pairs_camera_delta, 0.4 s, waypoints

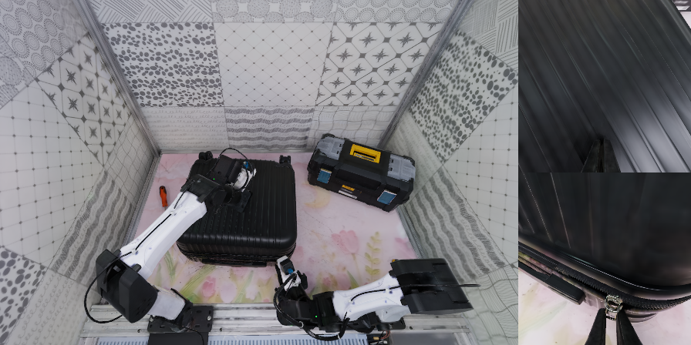R 67 314 771, -39 -44 81, 90 -35 25, 8. L -46 87 779, 37 20 91, 83 37 -42, 0. Camera 895, 0 -62 -78

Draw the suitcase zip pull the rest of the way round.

R: position x=+31 y=-8 z=+3 rotation rx=+0.1 ry=-4.9 rz=-4.4 grip=-6 | L: position x=-15 y=+25 z=+8 rotation rx=-2.5 ry=-2.0 rz=+1.3
